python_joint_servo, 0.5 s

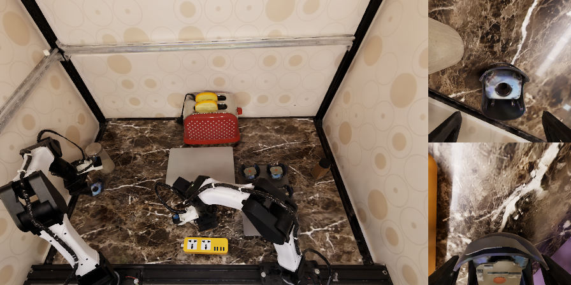R joints 56 111 75 -55 2 -49, 201 -24 30, 2 -2 -100, 97 25 1, 90. L joints 26 116 94 -68 11 91, 352 461 80, 7 -16 -98, -89 -45 1, 92. Camera -110 -72 903, 61 0 -79, -4 -100 -3
right.servo_j([0.985, 1.929, 1.304, -0.958, 0.030, -0.853])
right.gripper.move(0.090)
left.servo_j([0.455, 2.024, 1.638, -1.183, 0.191, 1.591])
left.gripper.move(0.092)

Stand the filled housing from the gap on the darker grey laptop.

right.servo_j([0.975, 1.935, 1.285, -0.929, 0.011, -0.856])
